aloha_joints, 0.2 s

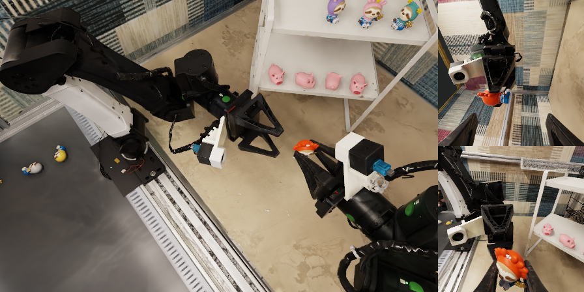R joints 29 63 42 9 -57 -13, 208 -29 281, 6 99 -12, 100 -5 4, 29. L joints -32 69 20 61 51 84, 194 31 246, 11 -99 12, 4 -12 -99, 73. Camera -22 -80 700, 27 33 -91, 78 -63 0
[-0.562, 1.210, 0.343, 1.070, 0.892, 1.461, 0.78, 0.514, 1.099, 0.739, 0.154, -0.993, -0.225, 0.31]

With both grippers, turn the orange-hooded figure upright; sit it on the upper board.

[-0.542, 1.192, 0.319, 1.088, 0.935, 1.436, 0.79, 0.591, 1.157, 0.864, 0.112, -0.781, -0.170, 0.27]
